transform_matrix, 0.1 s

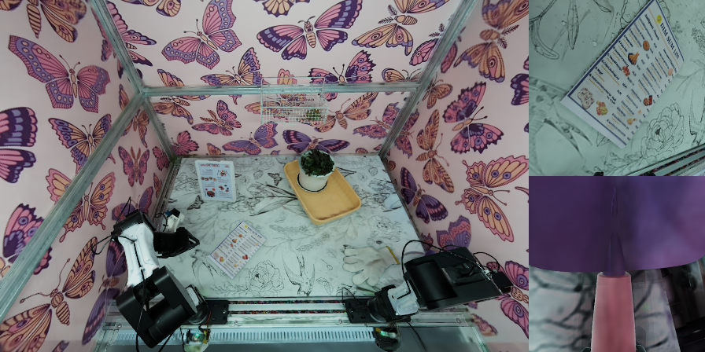R 58 -527 15, 17 -15 -97, -31 -95 9, 21. L 184 319 149, 26 -54 -80, 14 -80 59, 25. Camera -118 68 880, 64 1 -77, -1 -100 -1
right matrix: 0.936 -0.307 0.173 0.058 -0.282 -0.947 -0.154 -0.527 0.211 0.095 -0.973 0.015; gripper: 0.021
left matrix: 0.954 0.144 0.264 0.184 0.271 -0.796 -0.542 0.319 0.132 0.588 -0.798 0.149; gripper: 0.025

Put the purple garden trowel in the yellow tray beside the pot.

right matrix: 0.937 -0.306 0.167 0.059 -0.284 -0.948 -0.145 -0.522 0.203 0.088 -0.975 0.062; gripper: 0.000
left matrix: 0.954 0.143 0.264 0.184 0.269 -0.796 -0.542 0.319 0.133 0.588 -0.798 0.149; gripper: 0.026
